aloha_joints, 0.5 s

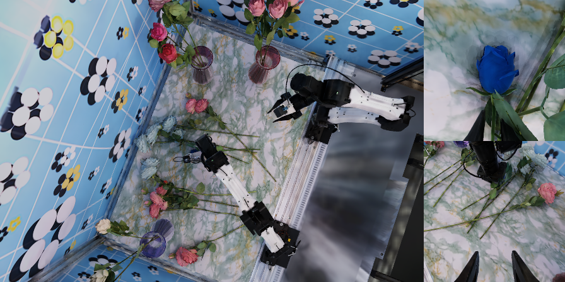R joints 5 55 56 -52 -32 -34, 242 -193 234, 49 58 -65, 77 -64 1, 36. L joints -33 136 113 -53 -6 -64, 439 31 25, 25 -5 -97, 50 -85 17, 17. Camera 405 40 1210, 2 -6 -100, -93 -36 0
[-0.584, 2.373, 1.975, -0.926, -0.096, -1.121, 0.18, 0.092, 0.961, 0.985, -0.904, -0.564, -0.591, 0.38]

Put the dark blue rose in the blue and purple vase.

[-0.584, 2.373, 1.962, -0.914, -0.096, -1.113, 0.17, 0.092, 0.961, 0.985, -0.904, -0.564, -0.591, 0.39]
